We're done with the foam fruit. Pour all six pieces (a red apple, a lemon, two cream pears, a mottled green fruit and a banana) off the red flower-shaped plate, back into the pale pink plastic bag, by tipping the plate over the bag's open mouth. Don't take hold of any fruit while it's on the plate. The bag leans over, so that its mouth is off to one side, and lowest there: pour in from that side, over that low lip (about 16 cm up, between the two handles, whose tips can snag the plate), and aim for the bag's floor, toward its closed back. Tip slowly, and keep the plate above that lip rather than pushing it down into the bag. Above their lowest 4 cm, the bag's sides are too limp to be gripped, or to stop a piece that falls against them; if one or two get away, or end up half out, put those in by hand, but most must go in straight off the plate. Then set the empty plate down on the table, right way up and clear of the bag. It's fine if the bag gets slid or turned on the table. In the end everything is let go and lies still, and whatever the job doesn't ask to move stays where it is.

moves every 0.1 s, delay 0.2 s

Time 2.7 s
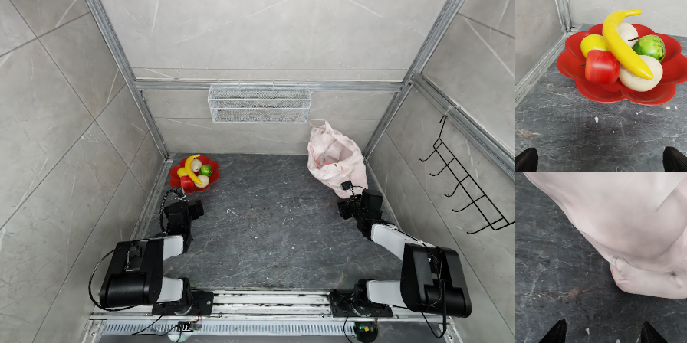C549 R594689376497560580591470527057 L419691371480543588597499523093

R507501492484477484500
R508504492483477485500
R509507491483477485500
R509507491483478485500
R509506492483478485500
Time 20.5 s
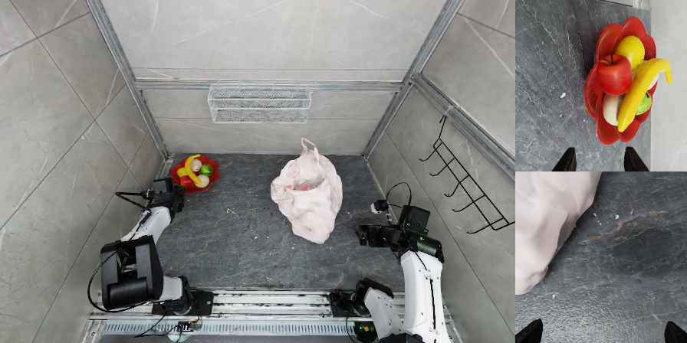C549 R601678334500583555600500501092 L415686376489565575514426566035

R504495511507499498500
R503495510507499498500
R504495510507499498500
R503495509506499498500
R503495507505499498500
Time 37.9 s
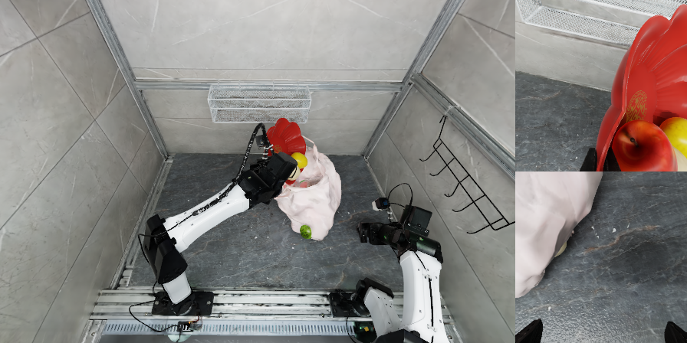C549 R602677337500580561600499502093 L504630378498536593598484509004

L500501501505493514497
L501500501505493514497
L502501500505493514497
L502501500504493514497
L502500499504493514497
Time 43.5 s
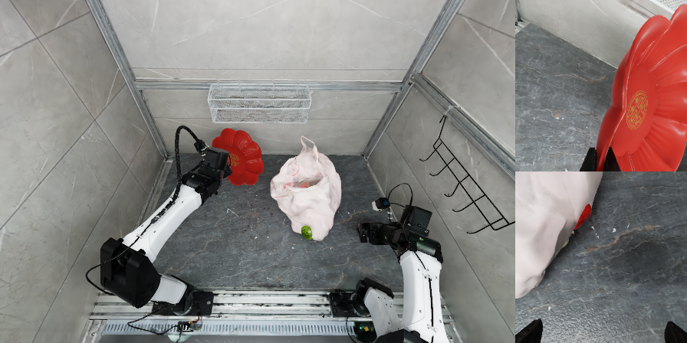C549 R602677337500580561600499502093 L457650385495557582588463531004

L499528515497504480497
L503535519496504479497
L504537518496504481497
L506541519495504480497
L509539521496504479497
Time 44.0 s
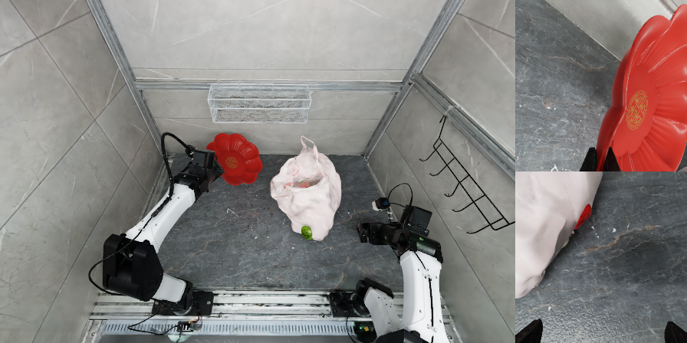C549 R602677337500580561600499502093 L452661389506563578577448536004

L509535522497503480497
L510537523497503480497
L512538522497503480497
L513538523497503480497
L515539524498503481497
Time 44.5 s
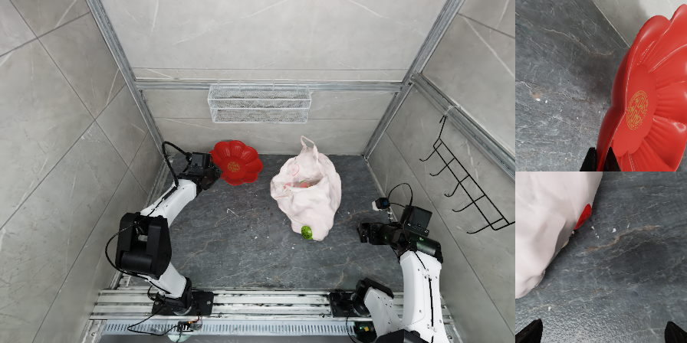C549 R602677337500580561600499502093 L452677397517567572565438543004

L516537524498502481497
L516533525500502481497
L517529525502502485497
L516522525505502488497
L516513523506503491497
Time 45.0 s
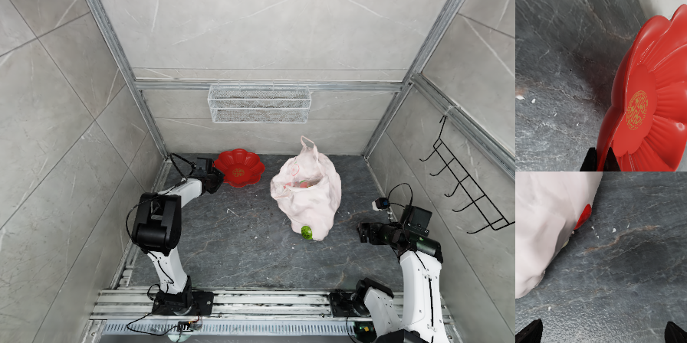C549 R602677337500580561600499502093 L455699403526571565552433552004

L515508520507503493497
L515505518507504494497
L513505515507504495497
L513504511506505495497
L513504508505505495497
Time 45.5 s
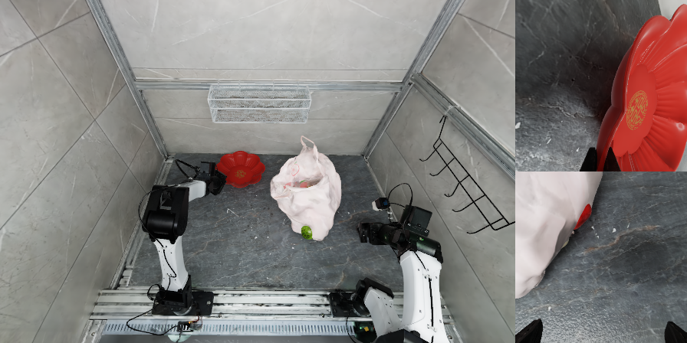C549 R602677337500580561600499502093 L456705408527569567549430552004

L512503507505505496497
L512504506504505496497
L512506505503505496497
L511505504503505496497
L510504504503505496497
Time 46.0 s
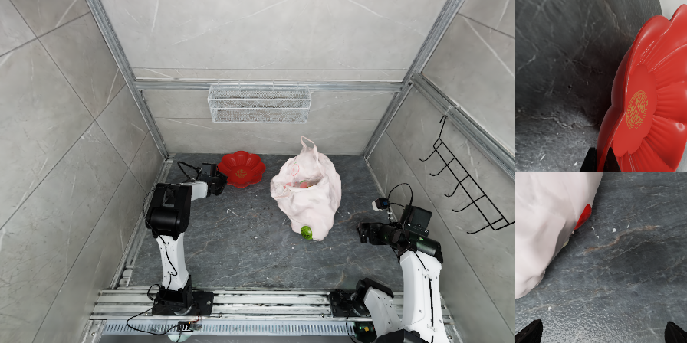C549 R602677337500580561600499502093 L457708410528568568548429551004

L510504503503504496497
L510504502503505496497
L510504501503505497497
L510503500502505497497
L509503500502505497497
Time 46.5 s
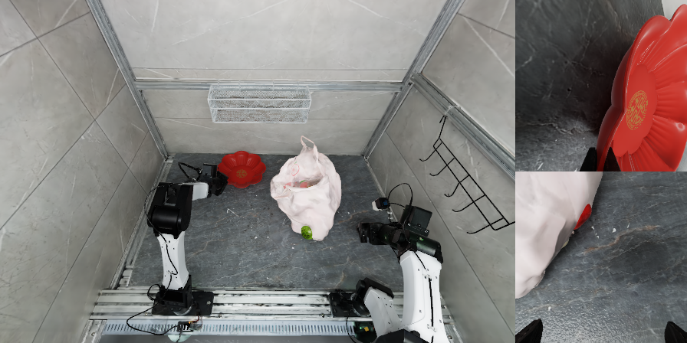C549 R602677337500580561600499502093 L458709411528567569548428550004

L509503500502505497497
L509503500502504497497
L508503499501504497497
L506502498501503498497
L504502497
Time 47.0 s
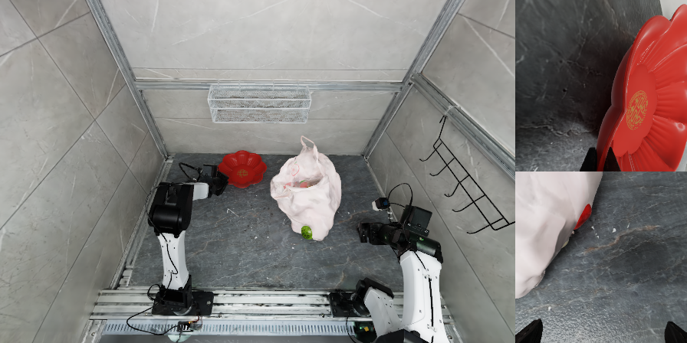C549 R602677337500580561600499502093 L459709411531565569547427548004

L502503497
L500504497
L499503498
L499502499
L499501499
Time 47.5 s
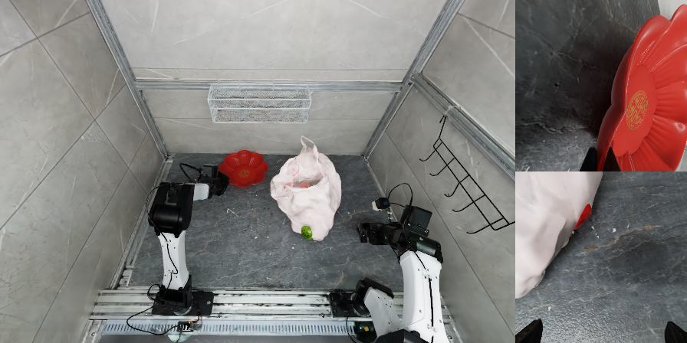C549 R602677337500580561600499502093 L460710411533564569547425547004

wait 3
L499501499499500500531
L499501499499500500531
L499501499499500500521
L499502498
L499502498
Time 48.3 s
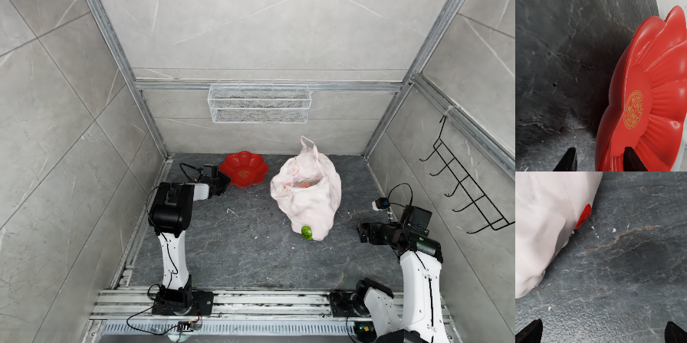C549 R602677337500580561600499502093 L460709411533564569547425546034

L498502498
L497498494499500501506
L495494490499500501506
L491483479498502501500
L488468471499503500500
L486453472502510500500
L486449476503516500500
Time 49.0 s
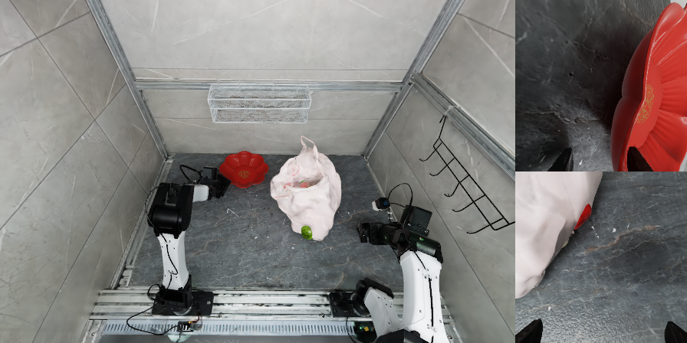C549 R602677337500580561600499502093 L459707405535566566549427547039

L490459479502521500540
L495469478499524500540
L500470481499526500535
L501465483500526499515
L502467486501522499508
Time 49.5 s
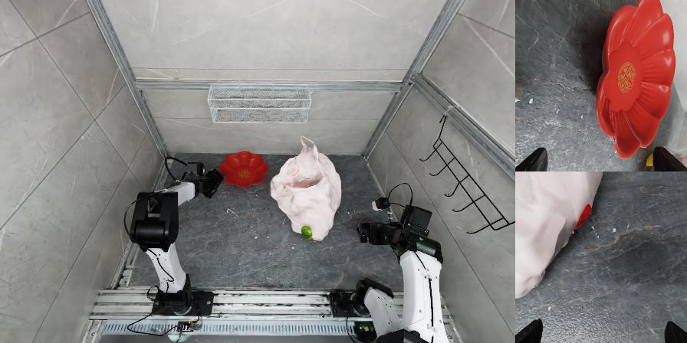C549 R602677337500580561600499502093 L454696400547566558557427536085

L502472486501517499500
L503481487500511499500
L503486490500507499500
L501486495501504499500
L500484498502502499500
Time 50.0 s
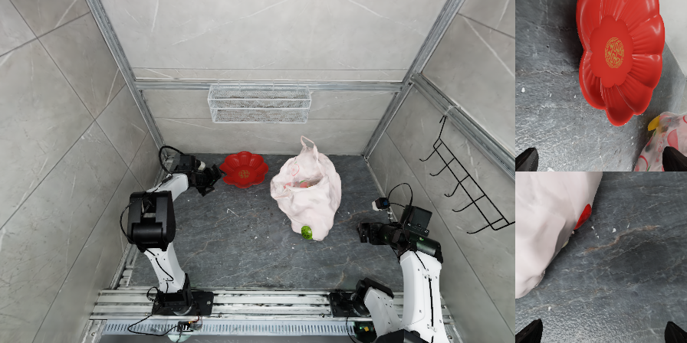C549 R602677337500580561600499502093 L454691397558566548563427525092

L499483500503501499500
L499483501503501499500
L498484502503500499500
L499487502
L500494500
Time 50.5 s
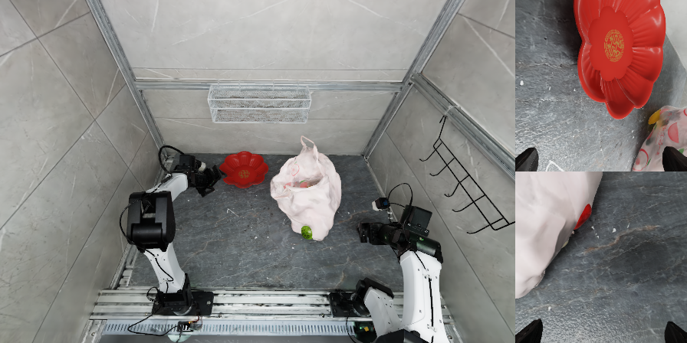C549 R602677337500580561600499502093 L454688396559565548563426523092

hold
L500502499
L500503499
L500502499
L500502500
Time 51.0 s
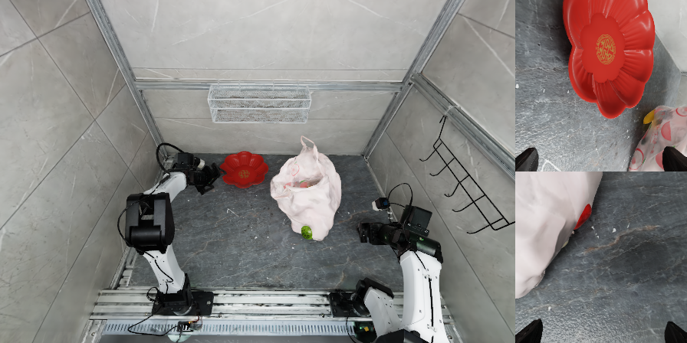C549 R602677337500580561600499502093 L454687396559564548563425522092

L500502500
L500502500
L500502500
L500502500
L500502500
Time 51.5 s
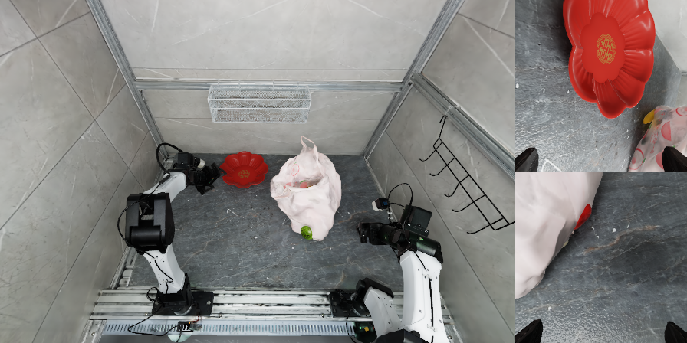C549 R602677337500580561600499502093 L454687396559564548563425522092

L500502500
L500502500
L500502500
L500502500
hold
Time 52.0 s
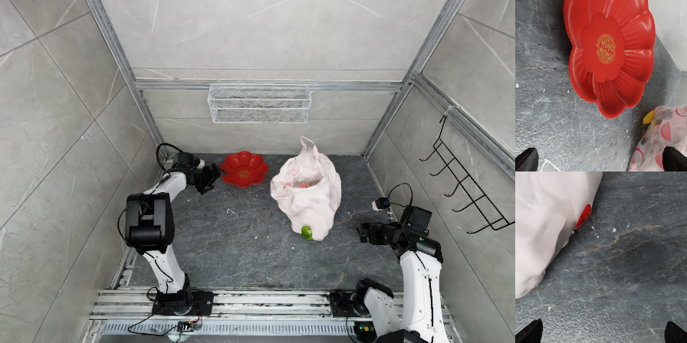C549 R602677337500580561600499502093 L454687396559564548563425523092

hold
hold
hold
hold
hold
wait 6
done
